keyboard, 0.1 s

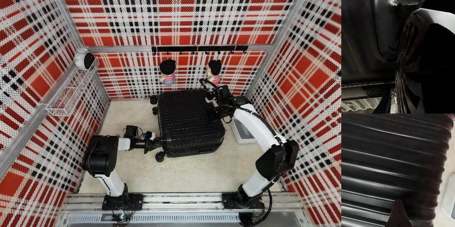R 223 646 510, -17 89 42, 94 1 35, 0. L -71 774 404, 97 22 7, 7 0 -100, 16. Camera 878, -1 77 64, 100 1 0

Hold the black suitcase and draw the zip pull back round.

L> a1 x1
